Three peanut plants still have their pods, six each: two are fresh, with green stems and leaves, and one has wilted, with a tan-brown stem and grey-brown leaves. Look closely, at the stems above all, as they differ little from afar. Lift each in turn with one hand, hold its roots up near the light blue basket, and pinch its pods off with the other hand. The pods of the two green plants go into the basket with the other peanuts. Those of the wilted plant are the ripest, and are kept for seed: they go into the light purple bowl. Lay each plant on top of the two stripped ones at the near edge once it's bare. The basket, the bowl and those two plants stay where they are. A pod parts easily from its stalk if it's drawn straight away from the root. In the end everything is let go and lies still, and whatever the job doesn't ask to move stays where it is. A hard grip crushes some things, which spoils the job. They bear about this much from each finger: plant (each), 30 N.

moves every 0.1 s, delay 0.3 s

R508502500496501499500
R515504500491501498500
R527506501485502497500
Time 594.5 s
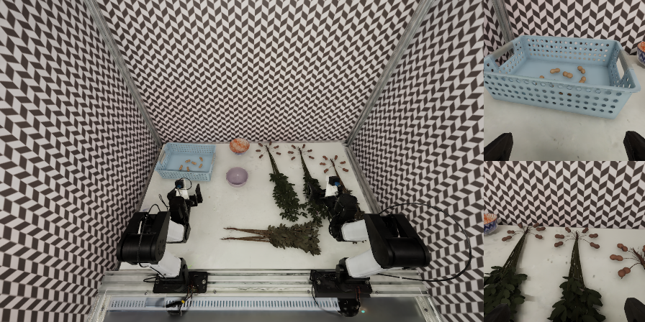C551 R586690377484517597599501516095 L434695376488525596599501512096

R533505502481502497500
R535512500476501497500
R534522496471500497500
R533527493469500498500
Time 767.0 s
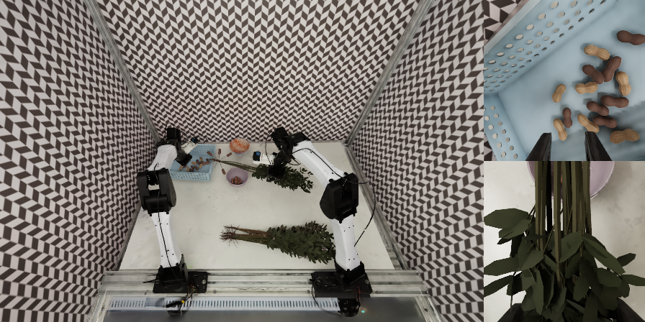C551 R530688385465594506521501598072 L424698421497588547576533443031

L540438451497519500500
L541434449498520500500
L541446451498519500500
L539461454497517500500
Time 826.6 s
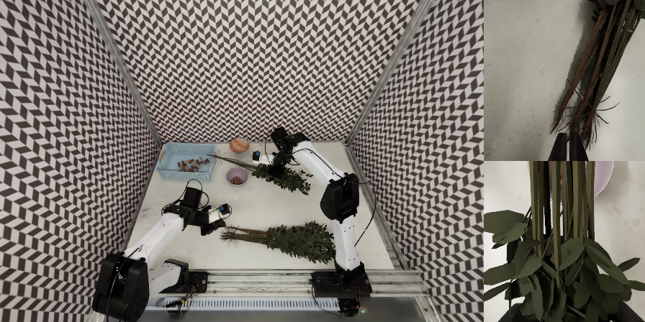C551 R529687385465593507521500598071 L481700332564576513521499402003

L527508506499508507500
L527509513501506509500
L518506515503503507500
L511509515504500506500
L506512514504498505500
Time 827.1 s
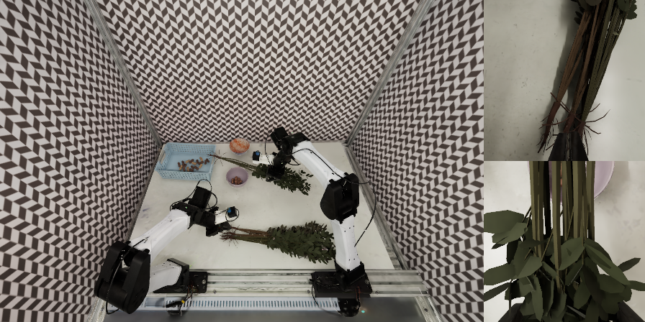C551 R529687385465593507521500598071 L488703330562578503510495401003

L505511513503498504500
L502509512503497504500
L499508511503497503500
L498508510503497502500
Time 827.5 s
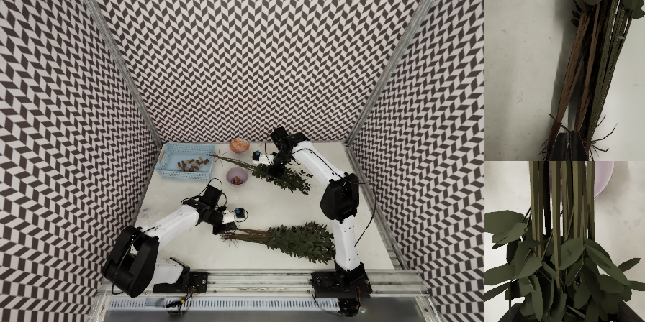C551 R529687385465593507521500598071 L493706331559581500505496400003

L497511508502497502500
L496512506501497503500
L496514505500497503500
L496513506501497503500
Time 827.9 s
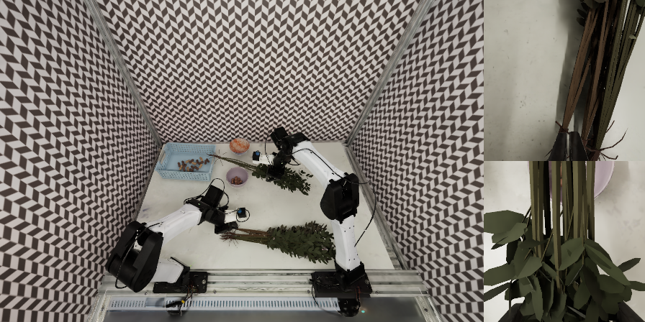C551 R529687385465593507521500598071 L494708333559581501505498400003

L495514506501497503500
L495514506501497503500
L495513506501497503500
L495511506501497503500
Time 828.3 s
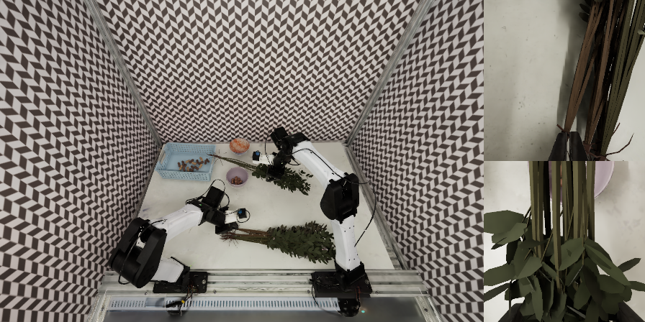C551 R529687385465593507521500598071 L494710333559581501505498400003

L495508505501497503500
L495506505501497503500
L494506504501497503500
L494506504500497503500
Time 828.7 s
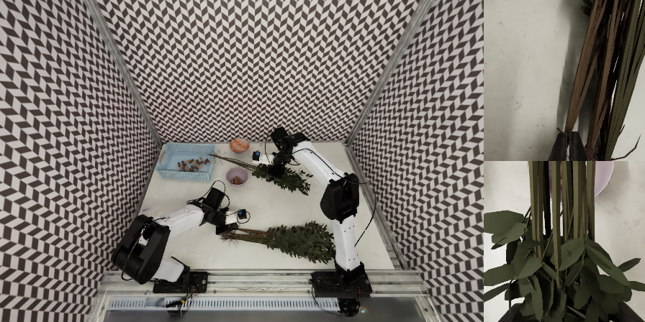C551 R529687385465593507521500598071 L494713333559581501505498400003

L494506504500497503500
L495505503500497503500
L496504502
L497502501
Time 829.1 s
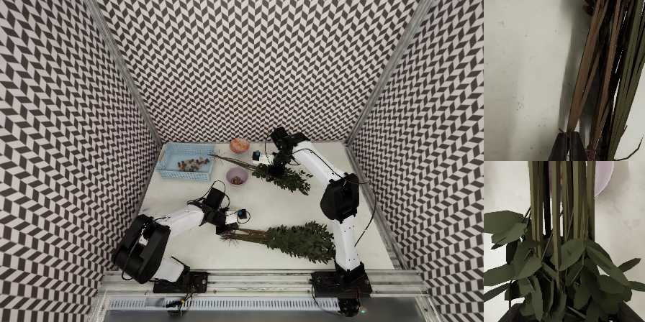C551 R529687385465593507521500598071 L494713334558581502505499400003

L498501501
hold
hold
hold
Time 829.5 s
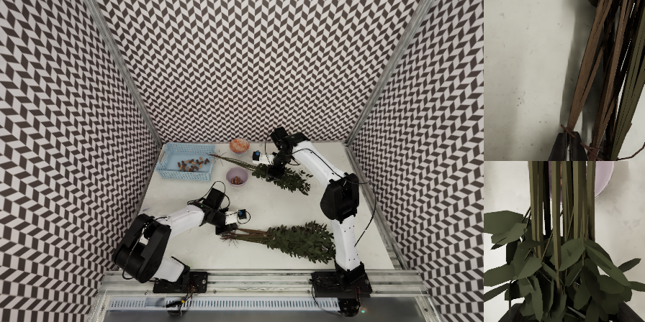C551 R529687385465593507521500598071 L493714334556583503507499400003

hold
L501491499
L502481499
L507466495
L514451493
L526445485501502499500
L532449476500502501500
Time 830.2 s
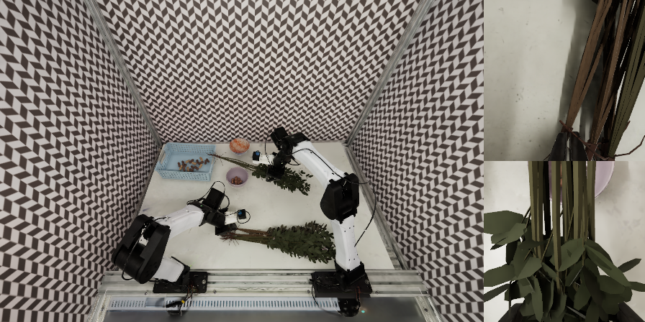C551 R529687385465593507521500598071 L492713334555583503508498400003

L533462470498501503500
L531472471497499503500
L525478477498497503500
L527481479499496502500
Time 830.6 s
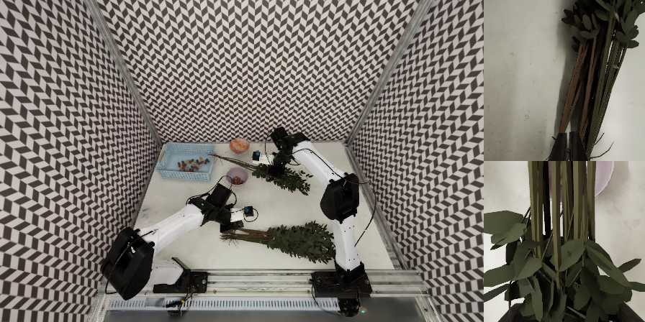C551 R529687385465593507521500598071 L501698330556582504504501400003

L531482479500496501500
L532483481500497501500
L535487481500497501500
L537490482501497501500
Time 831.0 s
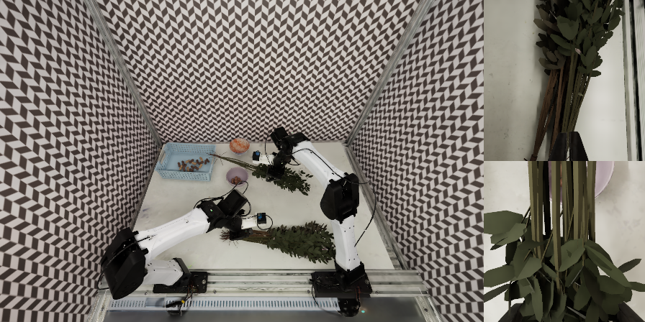C551 R529687385465593507521500598071 L510694321553585501503499400003

L535492481
L537494482502497499500
L540494483502497498500
L540494484502497497500
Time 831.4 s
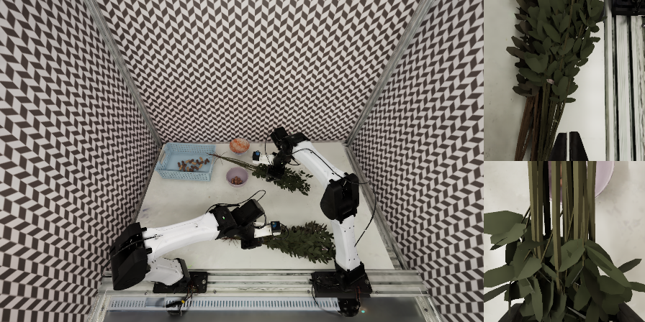C551 R529687385465593507521500598071 L520693312550587499502498400003

L539495486502498496500
L534496489502497496500
L531496491502498495500
L528495493502498495500
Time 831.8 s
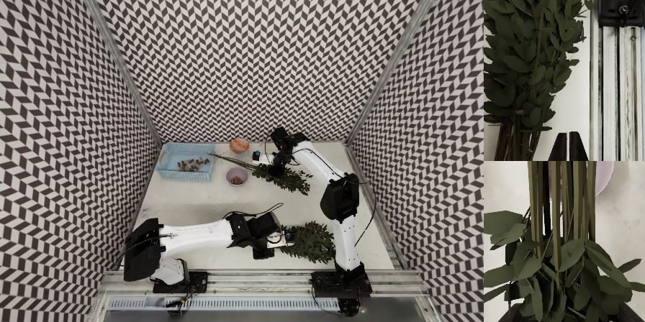C551 R529687385465593507521500598071 L529695305547588500502498400003

L524493495502499495500
L523492496502499495500
L521492496502500495500
L520493495502500495500
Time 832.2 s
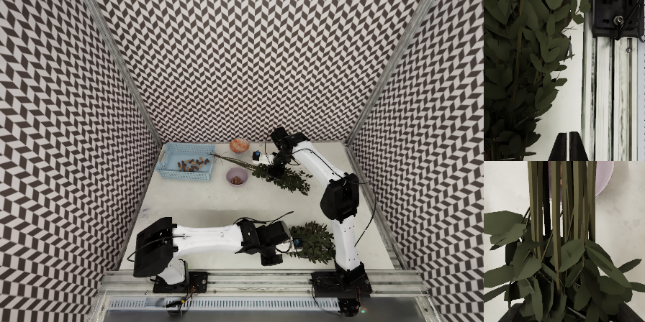C551 R529687385465593507521500598071 L535698302546589500504498400003

L519493495502501495500
L519493495502501495500
L519493496502501495500
L517491497502500495500
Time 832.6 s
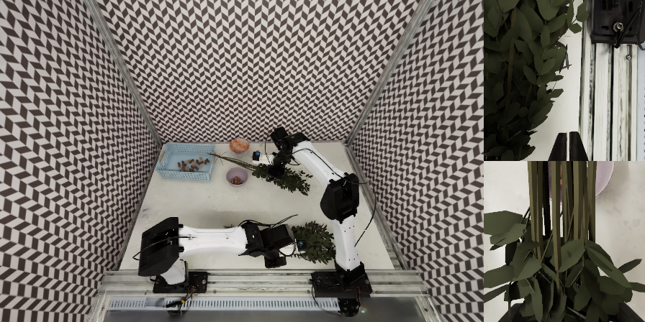C551 R529687385465593507521500598071 L538699300546589501505499400003

L515490498502500495500
L513489499502501496500
L513489499501501496500
L512489499501501496500
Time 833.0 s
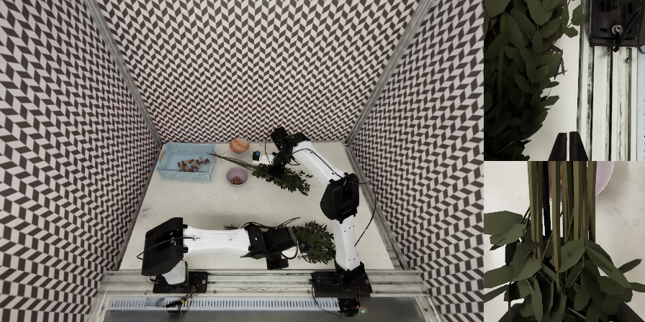C551 R529687385465593507521500598071 L540701299547589501505499400003

L511490498501501496500
L509492498501501497500
L506495498
L504497500
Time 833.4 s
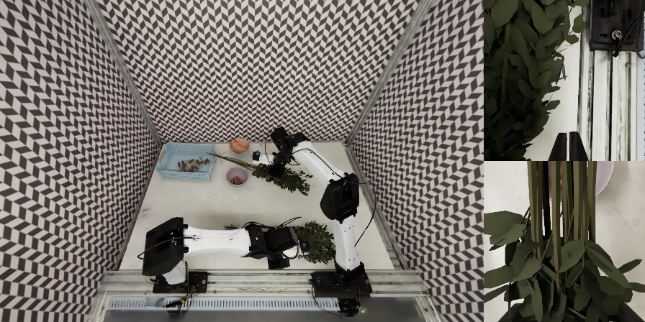C551 R529687385465593507521500598071 L541700300548588502505499400003

hold
hold
hold
hold
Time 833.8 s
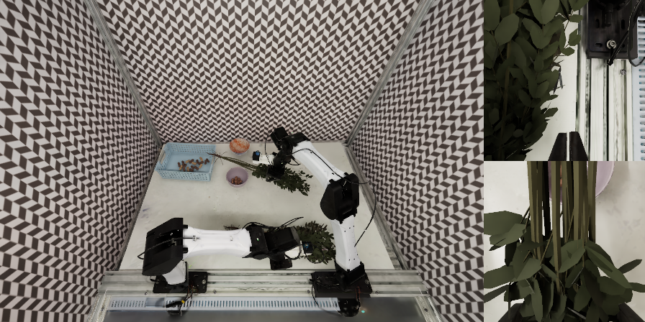C551 R529687385465593507521500598071 L543698299550587502504500400003

hold
L502508500500502500500
L505516501500504500500
L506524502500504500500
L504528504500503500500
L501526506
L498524509
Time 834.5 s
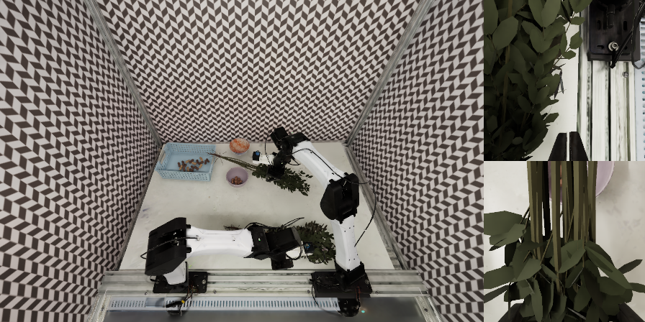C551 R529687385465593507521500598071 L545700299550587502503500400003

L497516511
L496512511
L494507509
L494506511
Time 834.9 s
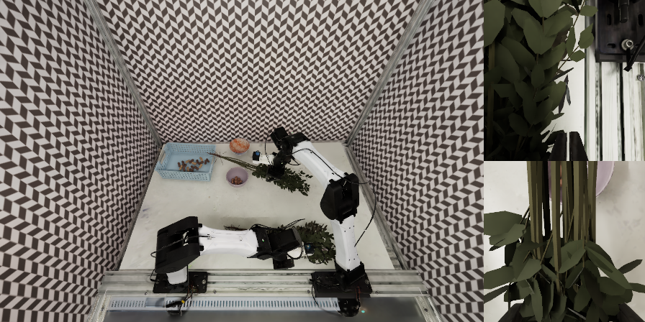C551 R529687385465593507521500598071 L547706302550586502503501400003

L494504512
L494503514
L494502515
L493501515501500503500
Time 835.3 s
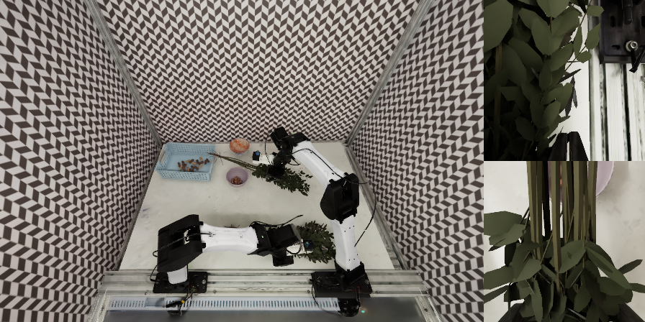C551 R529687385465593507521500598071 L547706303552586499500499400003

L493502515501500503500
L492503513500500504500
L492504508500501504500
L493503503500502503500
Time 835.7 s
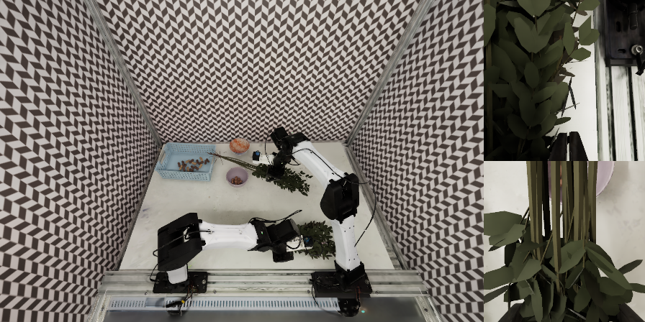C551 R529687385465593507521500598071 L547705307553585500501500400003

L493504501500502503500
L493504501499501503500
L493504501499501503500
L494504501
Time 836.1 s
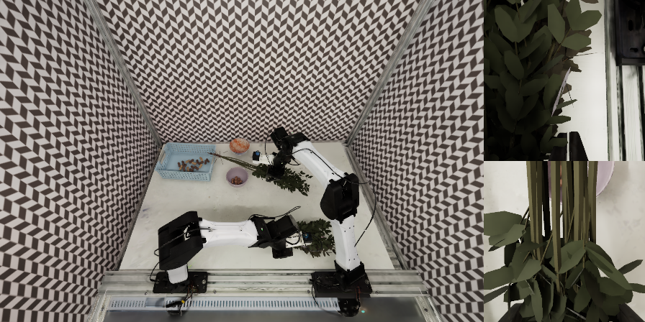C551 R529687385465593507521500598071 L547705309552585501501501400003

L495503500
L497502499
L499501499
hold
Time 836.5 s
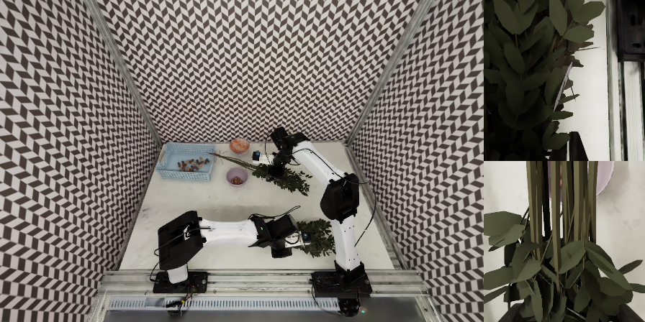C551 R529687385465593507521500598071 L546705310551586501501501400003

hold
hold
hold
hold
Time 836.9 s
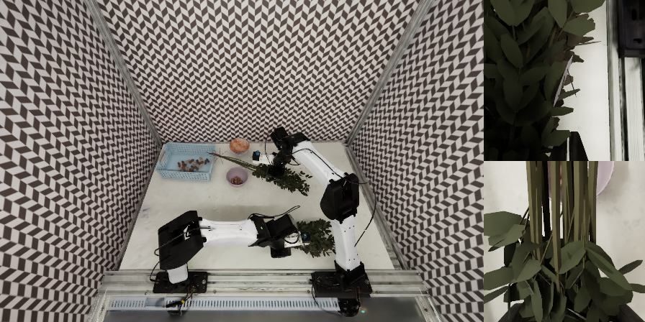C551 R529687385465593507521500598071 L545706310549587501501500400003

hold
L496490493
L491480486500498500500
L483468486500496499500
L477456488501493498500
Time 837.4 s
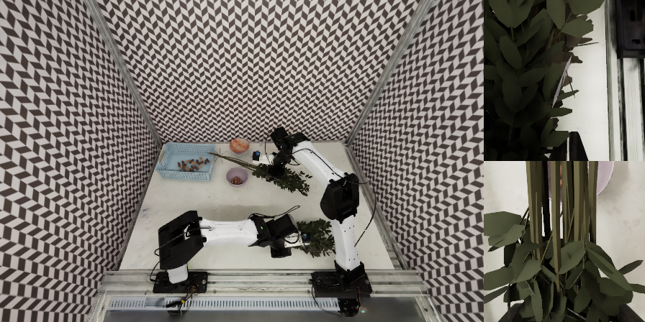C551 R529687385465593507521500598071 L545706309550587500500500400003

L472452493502491498500
L464461500501490500500
L459470505501489502500
L456475510500488503500
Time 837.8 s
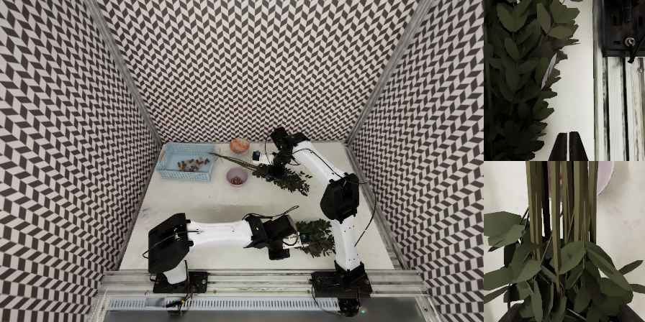C551 R529687385465593507521500598071 L542697306551586500502499400003

L464485509500490504500
L461491511500489504500
L458494511500488504500
L451492514500486503500
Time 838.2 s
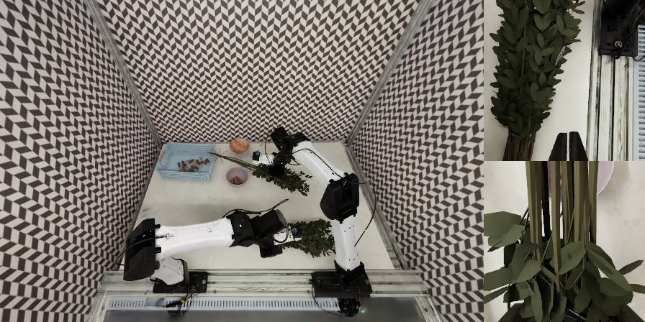C551 R529687385465593507521500598071 L533684307553585505510499400003

L461493511501489502500
L461496511501489502500
L459502512500488502500
L451503515500486502500
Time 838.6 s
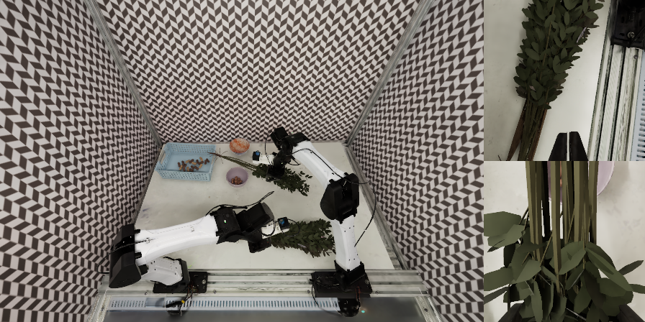C551 R529687385465593507521500598071 L523680311551585510520499402003

L461501511500489502500
L463501510501490501500
L461505511500489502500
L453507514500487502500
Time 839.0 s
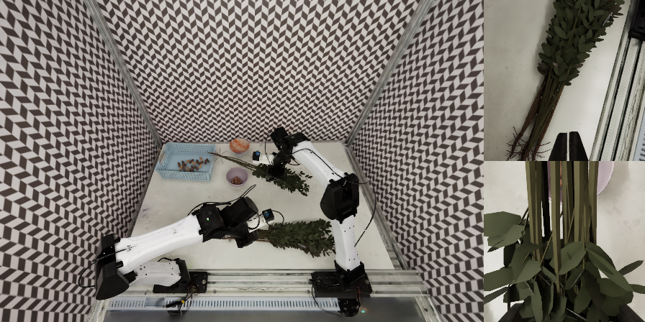C551 R529687385465593507521500598071 L511678316550585516531499405003

L463505509500491501500
L465504507500492501500
L464506507500492501500
L457507510499490501500
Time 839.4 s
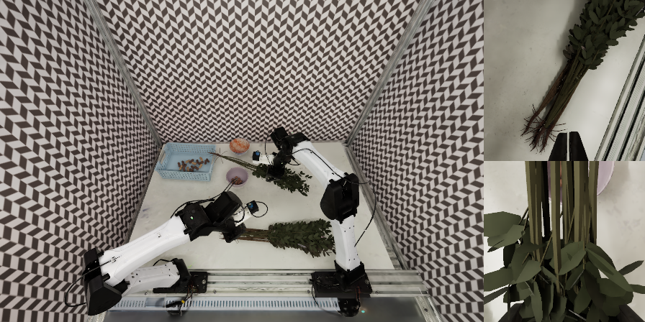C551 R529687385465593507521500598071 L500677322547585523544500410003

L466506505500493501500
L468506504499494501500
L467507505499494501500
L459508509499491501500
